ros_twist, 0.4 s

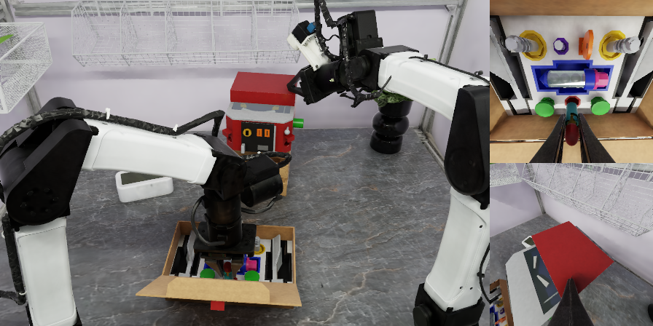R 453 -111 291, 64 61 -47, 69 -72 0, 0. L 154 34 70, 1 -2 -100, -14 -99 2, 17. Camera -357 22 678, 81 -3 -58, -4 -100 0

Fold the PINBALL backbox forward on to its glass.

right_twist: {linear: {x: 0.000, y: 0.000, z: 0.000}, angular: {x: 0.00, y: 0.00, z: 0.00}}
right_gripper: {position: 0.000}
left_twist: {linear: {x: -0.002, y: -0.003, z: -0.011}, angular: {x: 0.03, y: 0.01, z: 0.00}}
left_gripper: {position: 0.001}
